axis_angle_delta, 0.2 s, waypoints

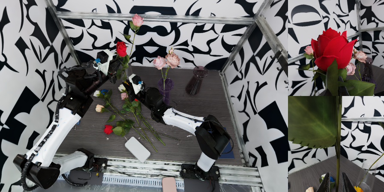R 351 117 303, 62 78 7, 78 -62 3, 18. L 340 124 468, 78 -62 11, -59 -78 -20, 3. Camera -121 -2 928, 54 3 -84, 6 -100 1

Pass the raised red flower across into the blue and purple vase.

right position: 0.0 0.0 0.0; gripper: 0.0
left gripper: 0.0
